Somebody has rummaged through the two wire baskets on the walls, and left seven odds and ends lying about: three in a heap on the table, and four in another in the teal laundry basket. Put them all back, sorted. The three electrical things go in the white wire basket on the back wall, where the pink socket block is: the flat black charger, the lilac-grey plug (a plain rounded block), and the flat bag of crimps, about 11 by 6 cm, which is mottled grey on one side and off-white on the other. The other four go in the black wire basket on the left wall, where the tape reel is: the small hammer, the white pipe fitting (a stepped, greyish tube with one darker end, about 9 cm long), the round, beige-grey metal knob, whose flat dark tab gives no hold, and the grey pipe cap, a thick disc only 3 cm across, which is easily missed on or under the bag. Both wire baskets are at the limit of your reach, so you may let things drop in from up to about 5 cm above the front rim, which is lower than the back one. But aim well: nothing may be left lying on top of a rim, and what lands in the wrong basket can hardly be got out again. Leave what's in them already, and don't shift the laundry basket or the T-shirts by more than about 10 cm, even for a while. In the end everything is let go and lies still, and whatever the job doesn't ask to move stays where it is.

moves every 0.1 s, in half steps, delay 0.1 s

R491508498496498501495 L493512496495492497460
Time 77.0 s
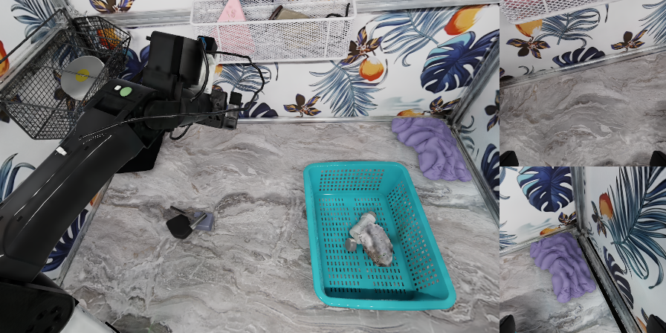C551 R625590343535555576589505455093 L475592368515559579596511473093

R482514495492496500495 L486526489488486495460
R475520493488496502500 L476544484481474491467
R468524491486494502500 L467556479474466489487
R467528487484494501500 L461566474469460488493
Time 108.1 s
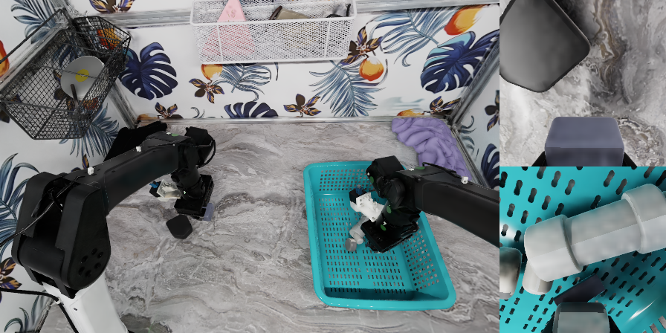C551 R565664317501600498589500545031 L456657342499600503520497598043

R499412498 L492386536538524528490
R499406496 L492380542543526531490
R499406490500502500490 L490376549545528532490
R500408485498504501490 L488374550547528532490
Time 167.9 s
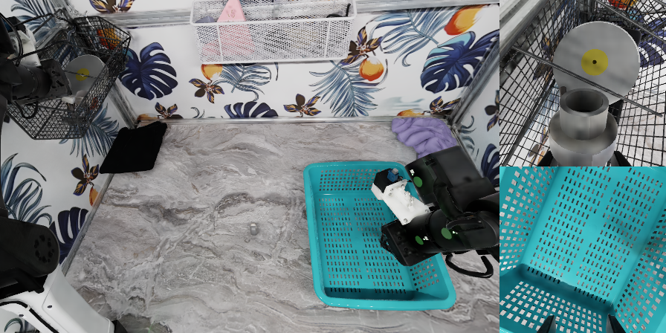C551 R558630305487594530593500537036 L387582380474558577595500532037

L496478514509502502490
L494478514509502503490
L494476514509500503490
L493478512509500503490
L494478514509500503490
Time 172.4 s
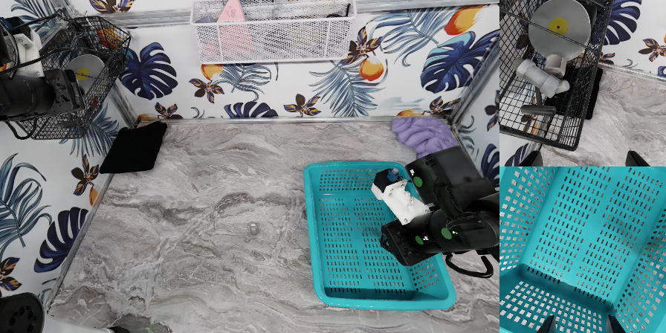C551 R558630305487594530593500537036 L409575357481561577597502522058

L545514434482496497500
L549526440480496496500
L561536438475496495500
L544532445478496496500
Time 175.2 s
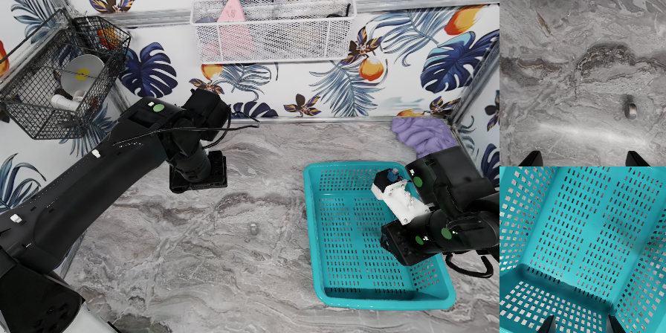C551 R558630305487594530593500537036 L469627337496597525600502509058

L545556476477498499500
L547554476477498499500
L557564473472500498500
L547550476477500499500
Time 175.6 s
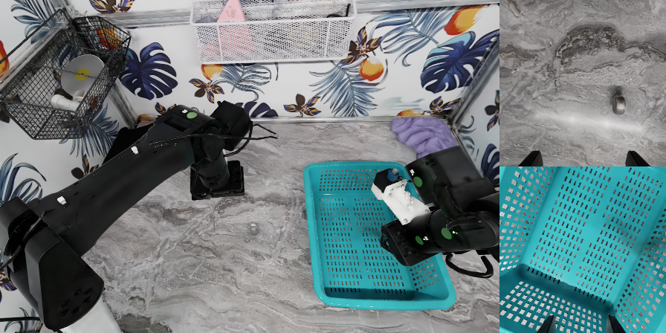C551 R558630305487594530593500537036 L477637336497599516600502507058

L546546478479500498500
L546544480480498496500
L554554480476500497500
L542546481479500498500
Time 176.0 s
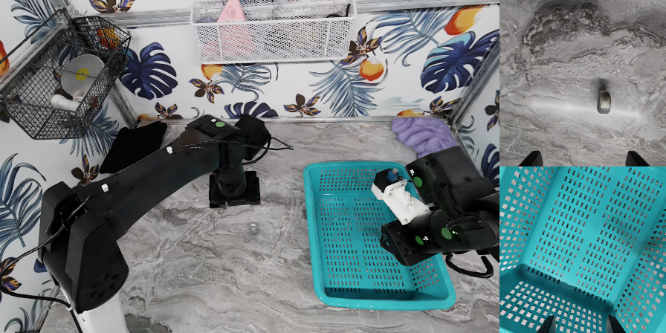C551 R558630305487594530593500537036 L484646334499600507600500505058

L532554482483498499500
L524560482489496499500
L518560482490496501500
L509572481489498505500
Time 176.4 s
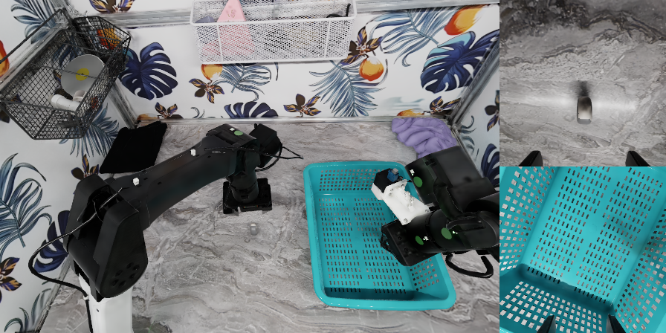C551 R558630305487594530593500537036 L489654334502600503600498505058

L503568482491498505500
L497558484493498504500
L497548484493496504500
L498542486493496504500
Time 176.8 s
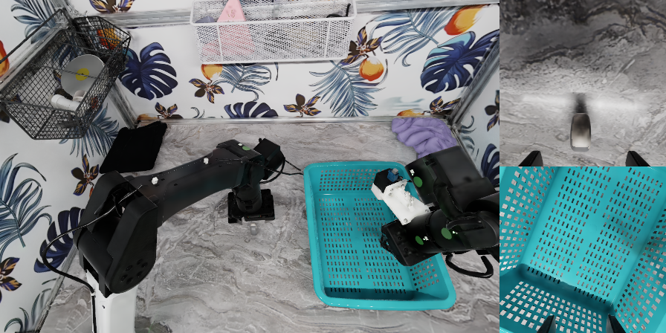C551 R558630305487594530593500537036 L490663334501600502600498505058

L497538484493498504500
L494536481491498505500
L492532481492498507500
L492530481492498507500
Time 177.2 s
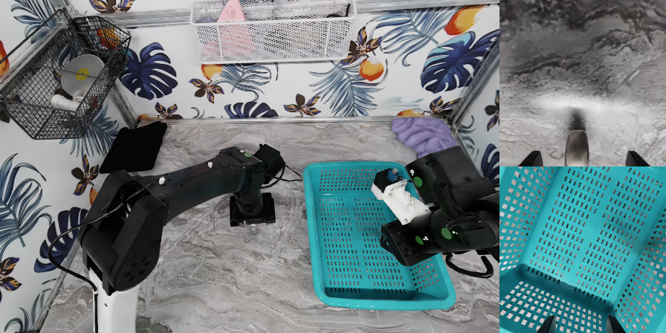C551 R558630305487594530593500537036 L491667334502600503600497505058

L492530479492498507500
L491530478490498507500
L491526478490498507500
L492520479490498507500
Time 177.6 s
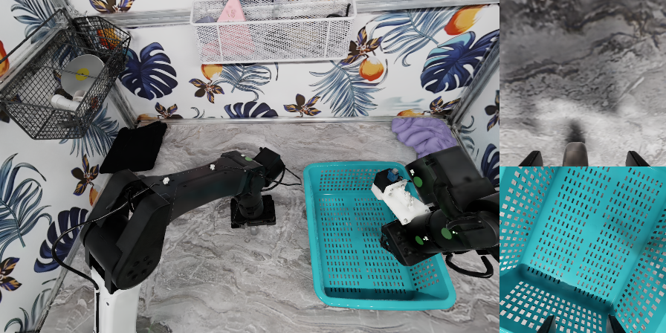C551 R558630305487594530593500537036 L491670334503600503600497505058

L489514478490498507500
L489512476490498507500
L489512476490498507500
L488512474490498507500
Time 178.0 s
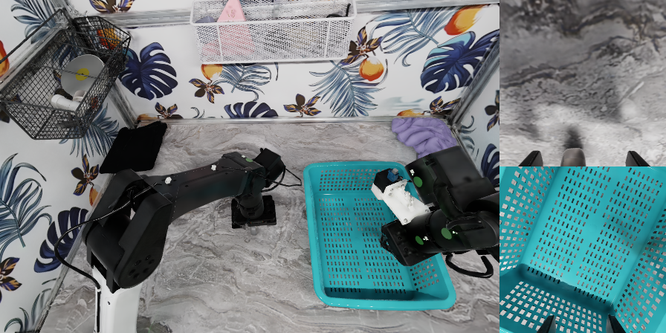C551 R558630305487594530593500537036 L491671334503600503600497505058

L489510476490498507500
L490508480490498507500
L492504486493500506500
L494500493
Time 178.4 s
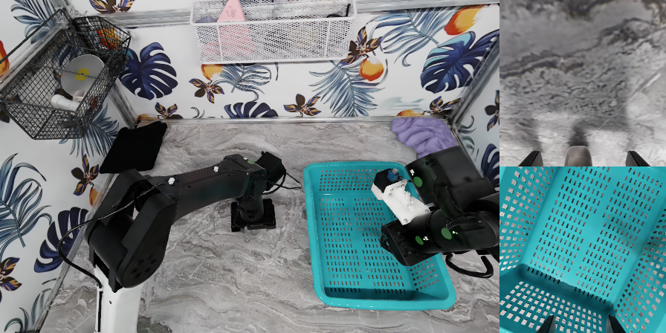C551 R558630305487594530593500537036 L490673332500600498600500506058

L500494500
L501494502
L501494504
L502494506
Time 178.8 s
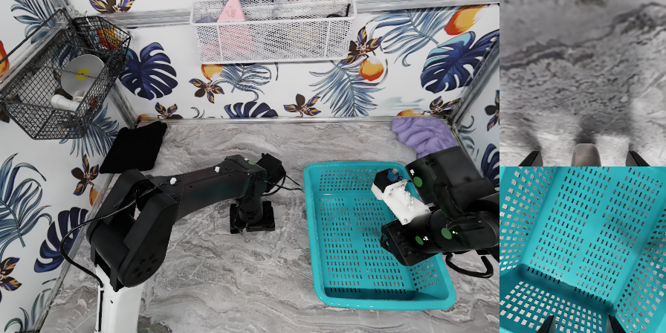C551 R558630305487594530593500537036 L489673331499600498600501506058

L504494505
L504494505
L504494505
L502494506
L502494506
L501496504502500499460
L501496504502500499460
L501496504502500499461
L501496502502500499481
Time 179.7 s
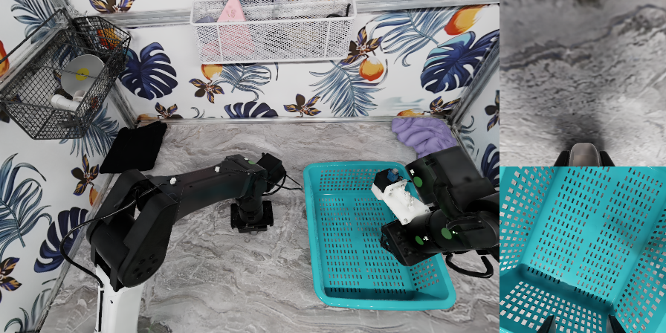C551 R558630305487594530593500537036 L490672331499600498600501506016

L501498502502500499485
L501498502502500499485
L501498502502500499485
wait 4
L501468502
L501436502
L482396503506498500490
L464370505513498502490
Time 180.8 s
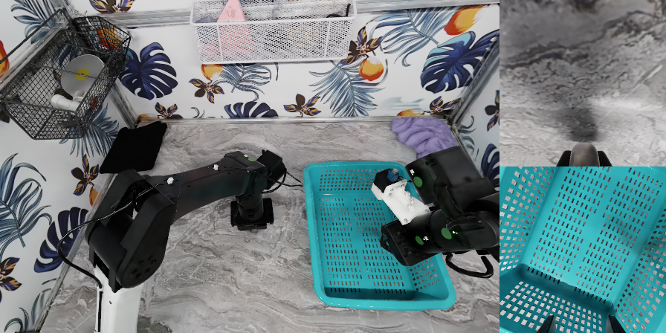C551 R558630305487594530593500537036 L490666333500600500600500506016

L426370505521496506490
L402382508526494511490
L381396513531492514490
L372408513530492516490
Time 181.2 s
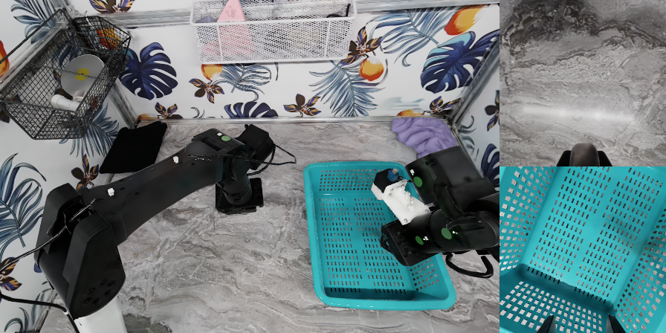C551 R558630305487594530593500537036 L481643335502598517600497508016

L375412514532492518490
L382412518534494515490
L382412518534494517490
L385410520534496517490
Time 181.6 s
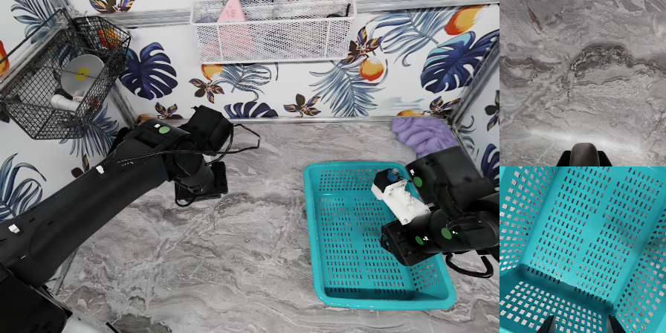C551 R558630305487594530593500537036 L463626337496593537599499513016

L385410522534496517490
L388410523534496515490
L390408524536496514490
L394404529538496514490
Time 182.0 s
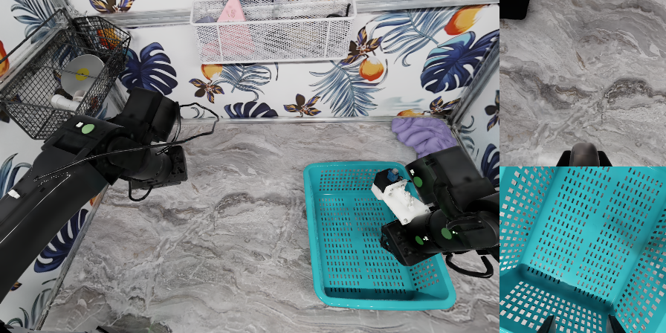C551 R558630305487594530593500537036 L445611339490584553598501518016

L398396535541498513490
L401388540543498512490
L404380541547500511490
L409376544548502509490
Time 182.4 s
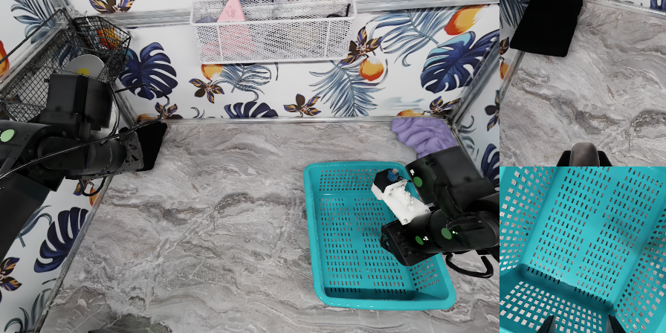C551 R558630305487594530593500537036 L427596341481572566597503524016

L410376548548504509490
L411374551550506508490
L425396562542508506490
L439414570533510505490
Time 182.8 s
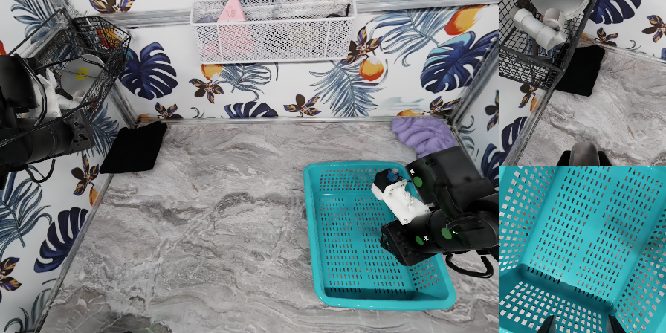C551 R558630305487594530593500537036 L409580344474557578595502531016

L449430582526510505490
L467456572520510503490
L466472575511508501490
L461476580508508500490
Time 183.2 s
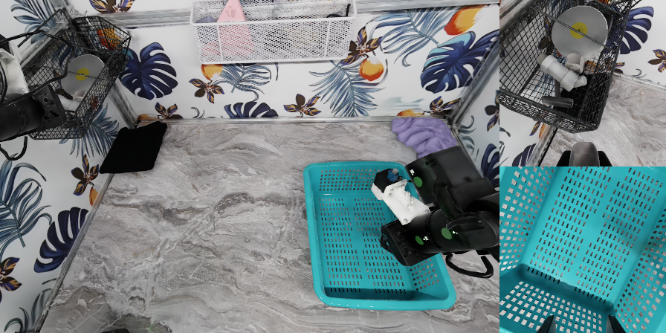C551 R558630305487594530593500537036 L402574353474552581595501530016

L450472592506504500490
L461490572
L465498571499504498490
L462500570497504497490
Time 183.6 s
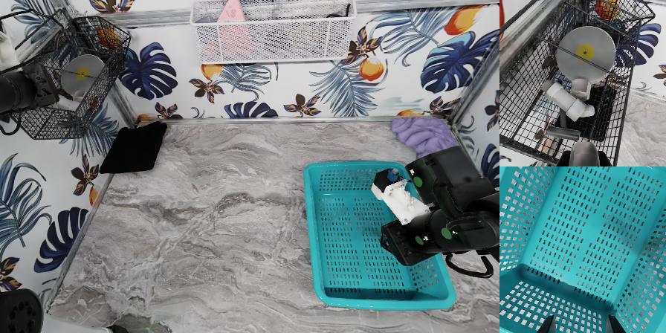C551 R558630305487594530593500537036 L395572363473552581595501531016

L462494563
L466514560497502497490
L472528552494504495490
L476522551
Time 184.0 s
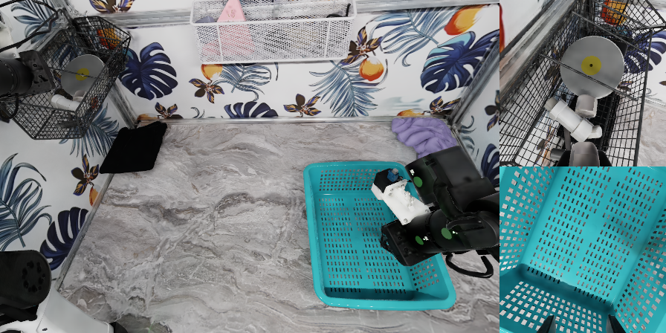C551 R558630305487594530593500537036 L390571371472553580595501532016

L478526544499502498490
L482528539
L486526536499502498490
L484528538
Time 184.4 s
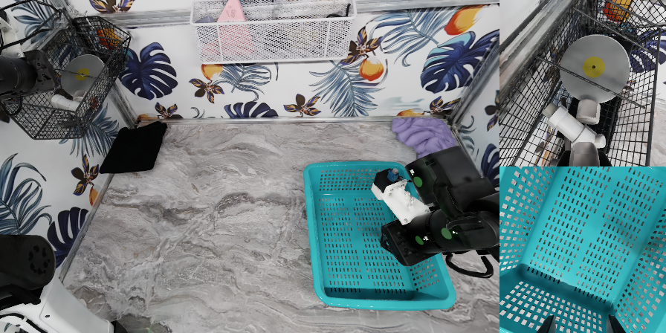C551 R558630305487594530593500537036 L389573374473554579595501532016

L483530541
L484526538
L484520536
L484522536
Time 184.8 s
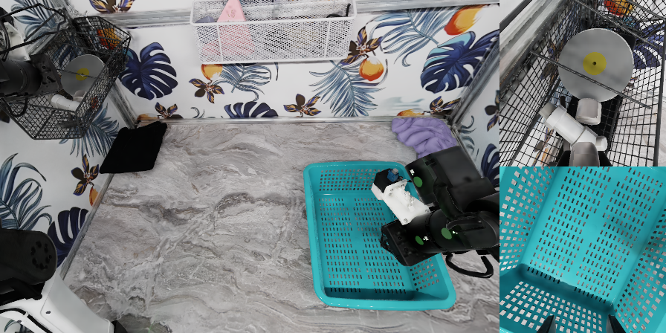C551 R558630305487594530593500537036 L388577376473556578595501532016

L485520534
L484516532
L486508529
L488506529
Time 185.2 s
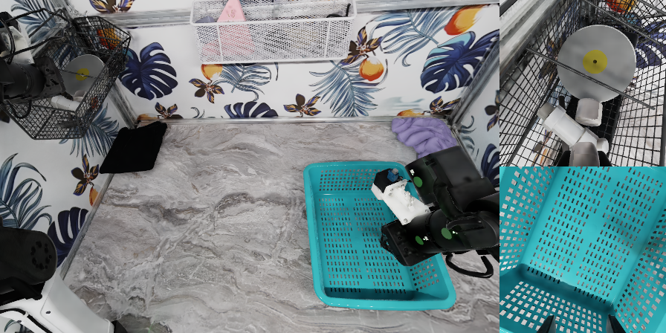C551 R558630305487594530593500537036 L388578377473557578595501532016

L487508527
L487508527
L488510524
L492510517
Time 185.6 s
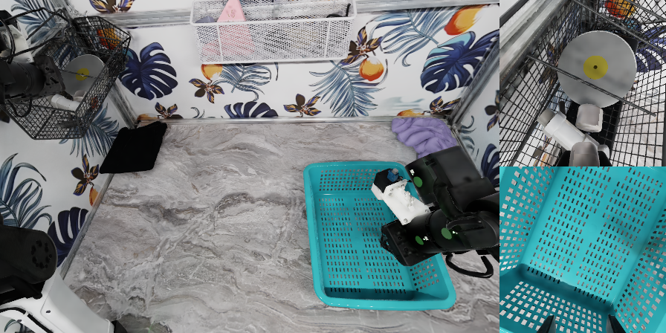C551 R558630305487594530593500537036 L386579379473555579595501532016

L497506509
L501498504
L502494499
L502496499
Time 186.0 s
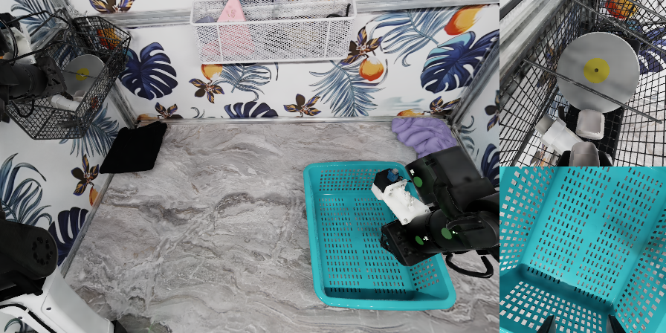C551 R558630305487594530593500537036 L386580381474555580595500531016

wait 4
L499498498498498501522
L499498498498498501522
L501498498498498501518
L501504496
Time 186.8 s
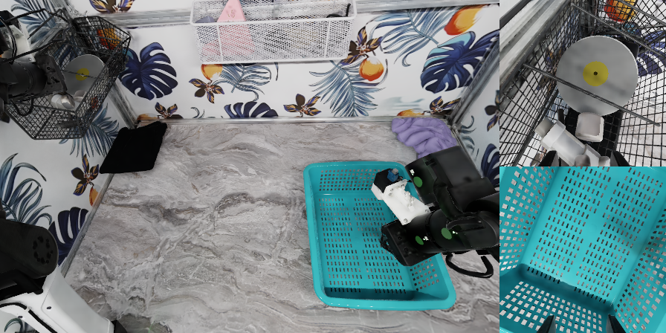C551 R558630305487594530593500537036 L386579381474554580595500531036

L501506496
L501504498
hold
hold
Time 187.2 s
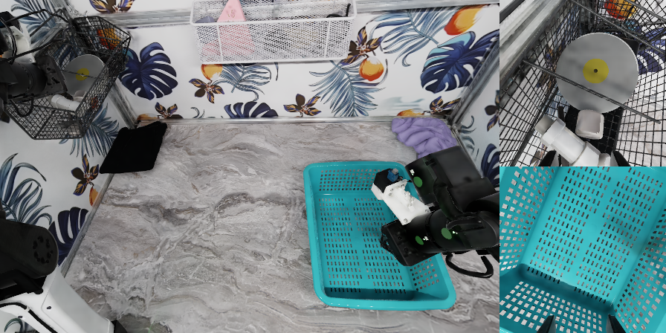C551 R558630305487594530593500537036 L386579380474555579595500531036

L509488481502500501500
L522476462507502502500
L536464439509504502500
L547438426516506504500
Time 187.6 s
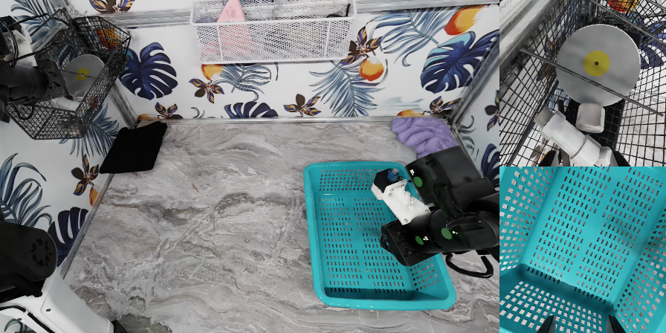C551 R558630305487594530593500537036 L387581377474557578595500531036

L546430430518506505500
L550440429516506504500
L550456431511506503500
L544470439507506502500
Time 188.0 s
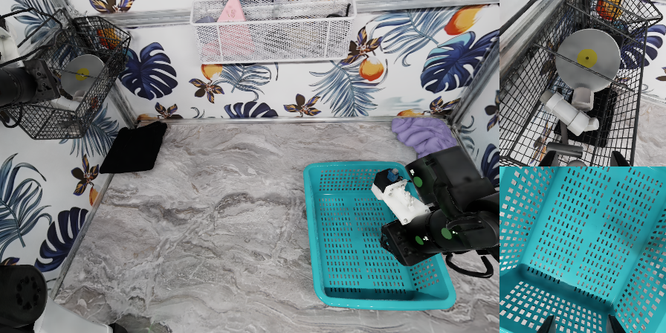C551 R558630305487594530593500537036 L394572366475551582596500529036

L543474435504504501500
L541480434
L534492446
L530494447499502498500
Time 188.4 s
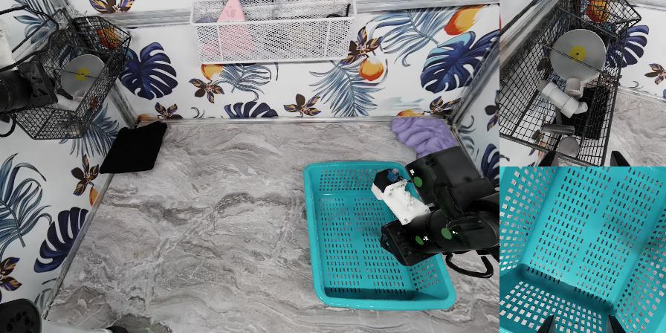C551 R558630305487594530593500537036 L400567357477549584596501526036

L526498453
L523502458
L523498460
L520498463
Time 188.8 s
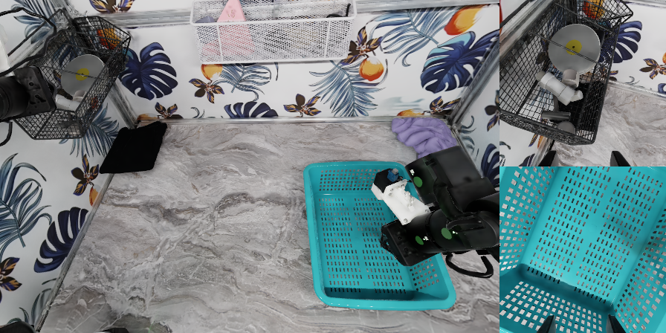C551 R558630305487594530593500537036 L403567352477549584597501526036

L519498467502502499500
L516500470
L515500473
L515498475
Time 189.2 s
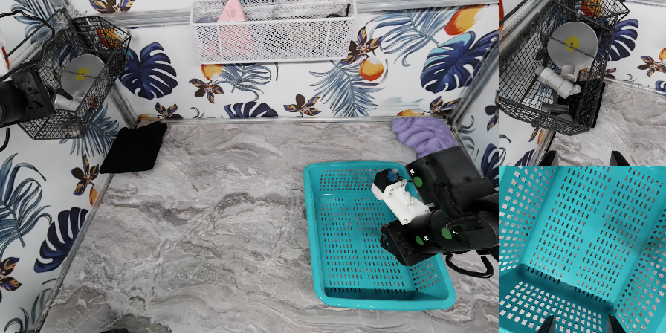C551 R558630305487594530593500537036 L404566348477549584597501526036

L517500474
L515500475
L513502480
L508502485
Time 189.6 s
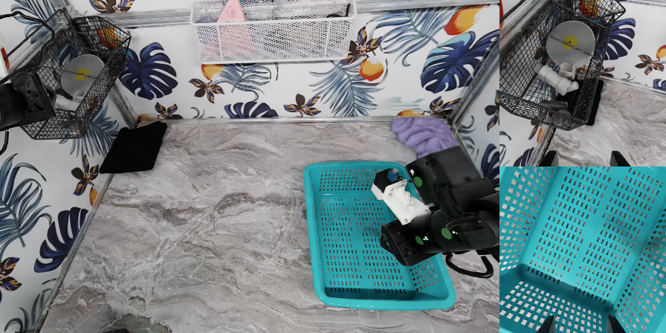C551 R558630305487594530593500537036 L406565346478548585597501525036

L507504488
L507504489
L507504489
L505500490
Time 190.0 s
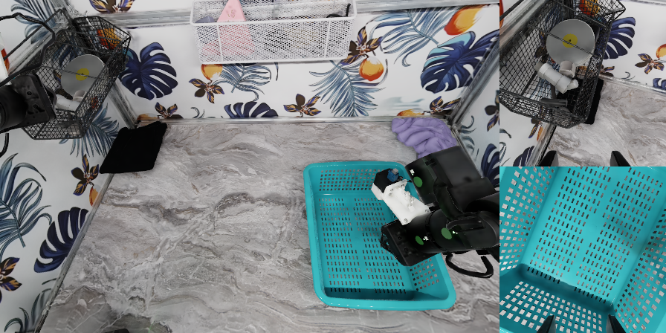C551 R558630305487594530593500537036 L407566346478549584597501525036

L502496493
L501498498
hold
hold
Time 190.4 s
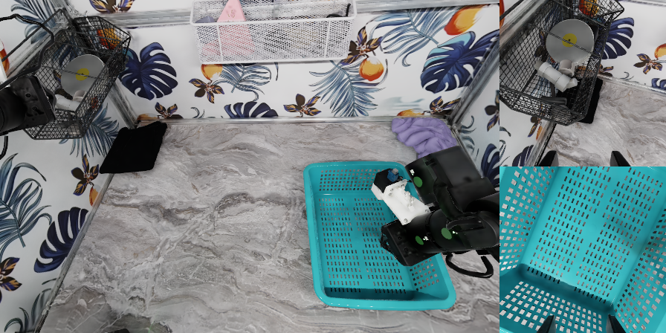C551 R558630305487594530593500537036 L407566345478549585597500525036

hold
hold
hold
hold
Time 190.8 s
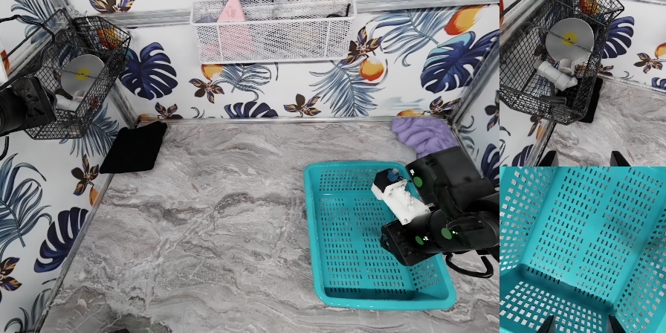C551 R558630305487594530593500537036 L407566345478549585597500525036

hold
hold
hold
hold
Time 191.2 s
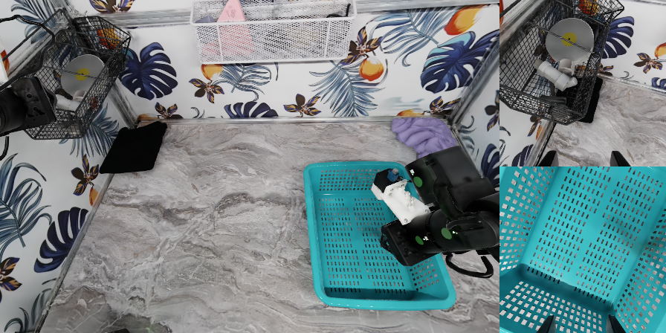C551 R558630305487594530593500537036 L407566345478549585597500525036

hold
hold
hold
hold
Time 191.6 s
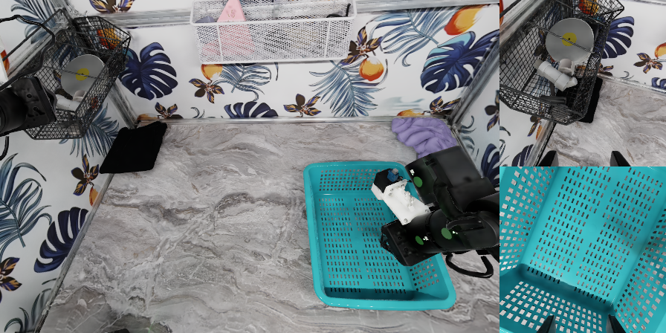C551 R558630305487594530593500537036 L407566345478549585597500525036

done
